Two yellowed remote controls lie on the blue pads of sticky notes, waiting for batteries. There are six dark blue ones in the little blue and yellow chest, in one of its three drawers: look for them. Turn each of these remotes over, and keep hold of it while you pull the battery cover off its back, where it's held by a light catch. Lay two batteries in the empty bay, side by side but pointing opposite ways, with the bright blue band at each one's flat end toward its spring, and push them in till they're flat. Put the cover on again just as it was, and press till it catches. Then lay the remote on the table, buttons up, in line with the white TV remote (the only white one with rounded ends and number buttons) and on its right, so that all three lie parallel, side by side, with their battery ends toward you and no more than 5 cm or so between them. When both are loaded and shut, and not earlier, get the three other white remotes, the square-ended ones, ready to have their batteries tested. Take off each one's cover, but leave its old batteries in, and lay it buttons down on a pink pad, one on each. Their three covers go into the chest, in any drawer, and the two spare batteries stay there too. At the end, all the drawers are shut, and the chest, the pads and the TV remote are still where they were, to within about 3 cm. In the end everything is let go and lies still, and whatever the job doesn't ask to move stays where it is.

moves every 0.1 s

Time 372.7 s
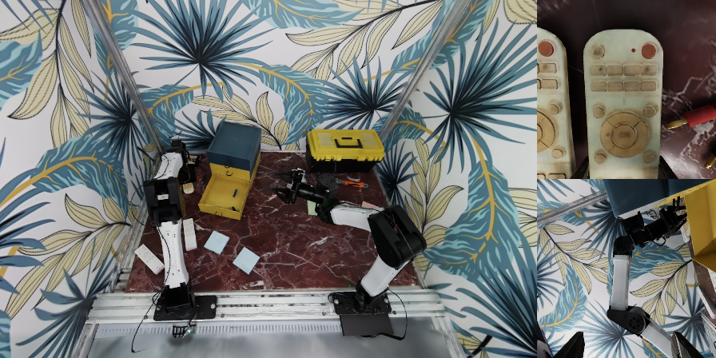C553 R513666375405500531490595471066 L416722407494599516594500534044

L500503499
L500503499
L501503498
L501502498
L500502498
L500502498
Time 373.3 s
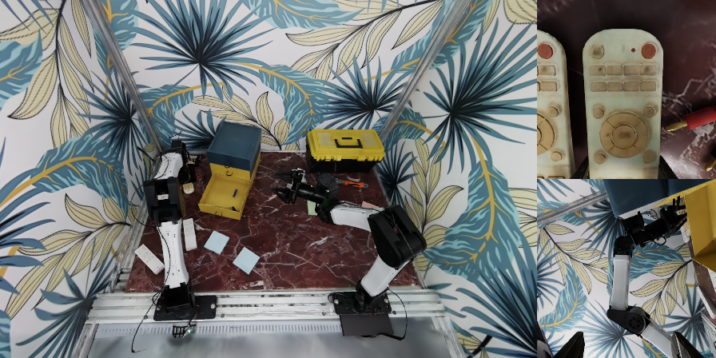C553 R513666375405500531490595471066 L416722407494599516594500534044

L500501498
L501501498
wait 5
L500501499500500500514
L500501499500500500506
hold
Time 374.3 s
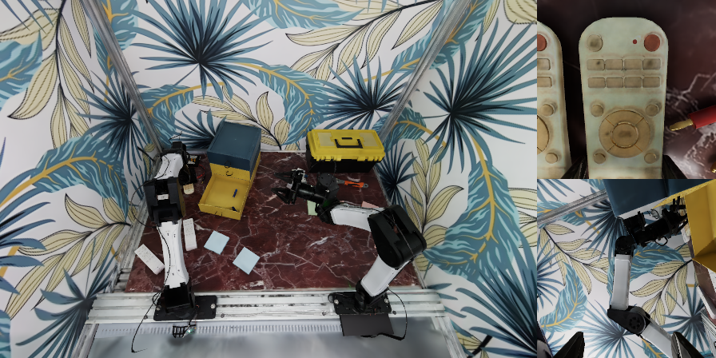C553 R513666375405500531490595471066 L416723406495599514594500534052

L499496503
L499495504
L499495504
L500495503
L500482500501501500500
L501469496500501500500
L500456497
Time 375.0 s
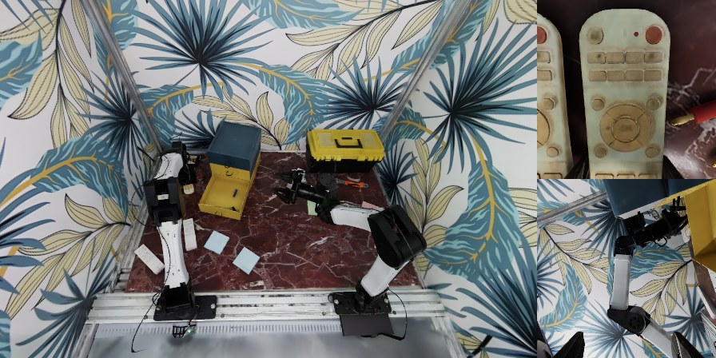C553 R513666375405500531490595471066 L416722406495599513594500534050

L500446500
L502442488503501501500
L505444474
L508449459502501501513
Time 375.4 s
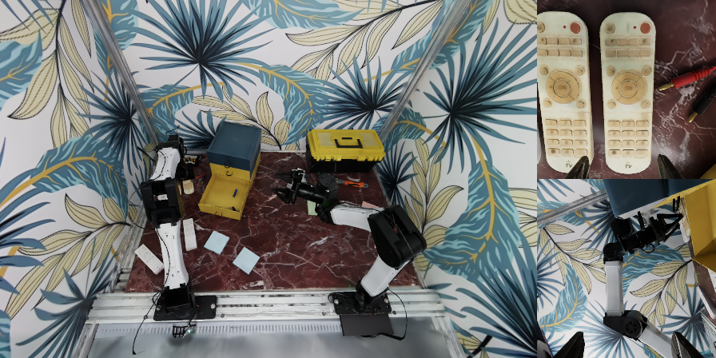C553 R513666375405500531490595471066 L417710401495599512594501534053

L510449459504502502513
L510455458506502502507
L509462459507501503500
L510472457506501503500
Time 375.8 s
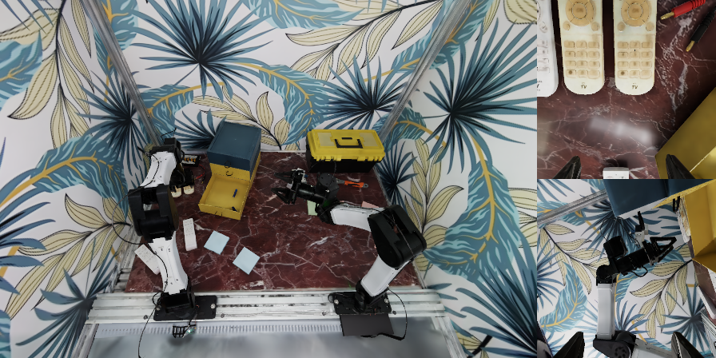C553 R513666375405500531490595471066 L421700385495599511594500534062

L509477456507501503500
L508483456507501503500
L507486456508500503500
L507492457509500504500
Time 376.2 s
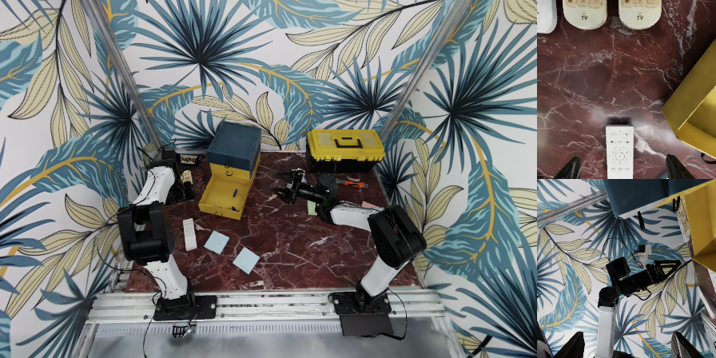C553 R513666375405500531490595471066 L425698367496599513594500533062

L507497458509500504500
L507503459510500503500
L507508463511500503500
L507516468511500502500
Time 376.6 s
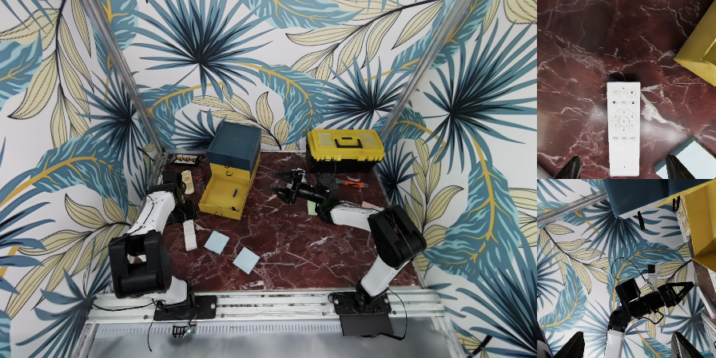C553 R513666375405500531490595471066 L430703350495599516595500532062

L507522473510500502500
L503524484506500502500
L501523491502500501500
L498511503503500502500
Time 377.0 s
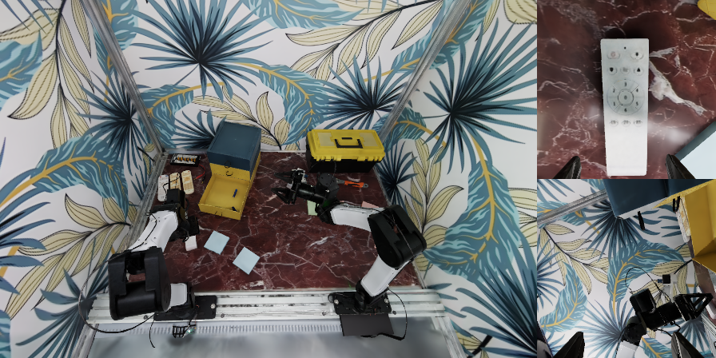C553 R513666375405500531490595471066 L432712341495598517595499532062

L497504506503500502500
L497500506503500502500
L498499504
L498499502
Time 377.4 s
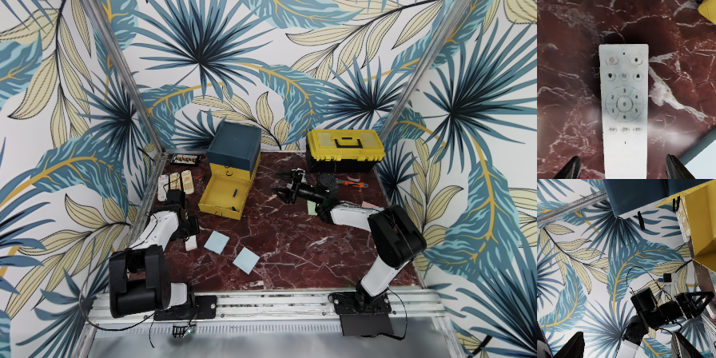C553 R513666375405500531490595471066 L432713342495598518595499532062

L498499502
L498499501
L498499501
hold
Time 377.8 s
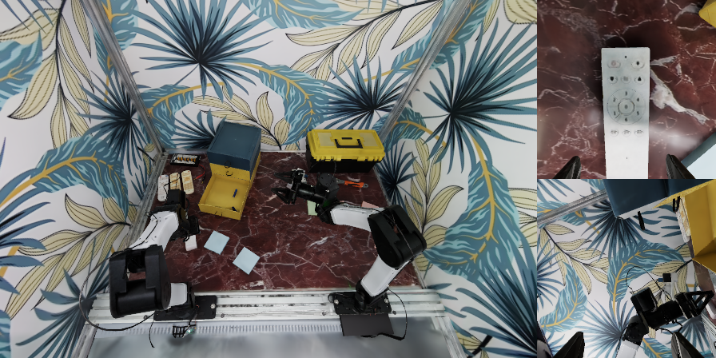C553 R513666375405500531490595471066 L431713342494598519595500532062

hold
hold
hold
L500506505503500500500
L499514511506499501500
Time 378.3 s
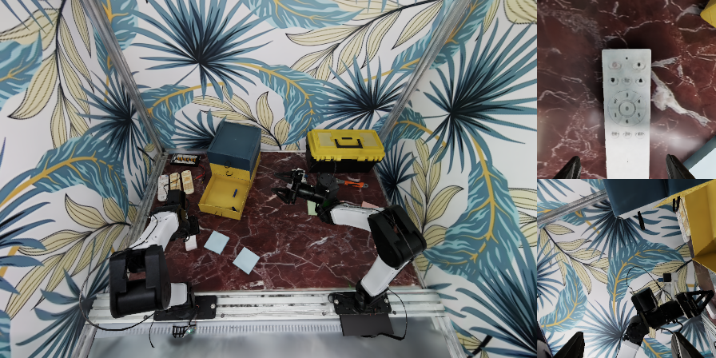C553 R513666375405500531490595471066 L431714343493598520595500532062

L500521509505499501500
L501524507503499501500
L501521502500499500500
L501517498498500500500
